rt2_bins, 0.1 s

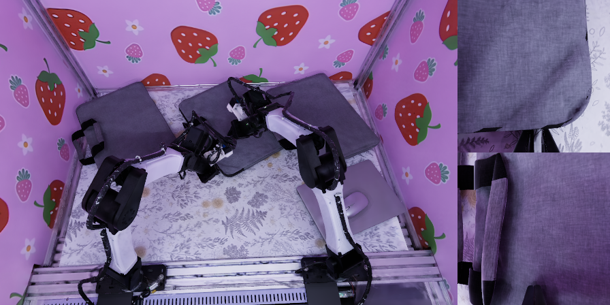R 476 -12 45, 17 61 -77, 43 -75 -50, 0. L 340 47 23, 16 -47 -87, -89 -46 8, 11. Camera -89 5 910, 49 -1 -87, -4 -100 -2

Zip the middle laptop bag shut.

0 128 128 128 128 128 128 255 125 126 129 128 126 129 237
